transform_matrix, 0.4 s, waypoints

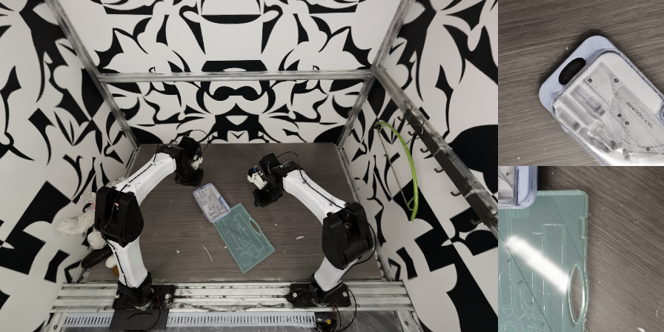R 299 -101 139, 7 35 -93, 56 -79 -26, 19. L 397 163 129, 19 -9 -98, -20 -98 5, 21. Camera -117 -59 889, 62 0 -78, -1 -100 0
right matrix: 0.828 0.557 0.074 0.299 0.500 -0.790 0.354 -0.101 0.256 -0.256 -0.932 0.139; gripper: 0.019
left matrix: 0.961 -0.199 0.191 0.397 -0.184 -0.978 -0.094 0.163 0.206 0.055 -0.977 0.129; gripper: 0.021

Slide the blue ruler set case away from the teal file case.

right matrix: 0.839 0.544 -0.005 0.261 0.544 -0.839 0.002 -0.097 -0.003 -0.005 -1.000 0.100; gripper: 0.018
left matrix: 0.799 -0.556 0.232 0.424 -0.495 -0.825 -0.273 0.165 0.343 0.103 -0.934 0.120; gripper: 0.020
